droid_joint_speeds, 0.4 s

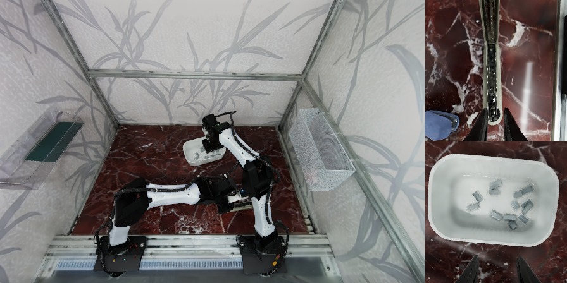R joints 28 120 111 -59 2 3, 435 -76 150, 33 15 -93, 41 -91 0, 41. L joints -69 116 83 -24 6 9, 160 -176 81, 9 -55 -83, -99 -16 0, 19. Camera -130 -64 901, 63 -2 -78, -1 -100 3

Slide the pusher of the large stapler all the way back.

[0.00, 0.00, 0.00, 0.00, 0.00, 0.00, 0.57, 0.00, 0.04, -0.06, 0.10, 0.00, 0.00, 0.80]
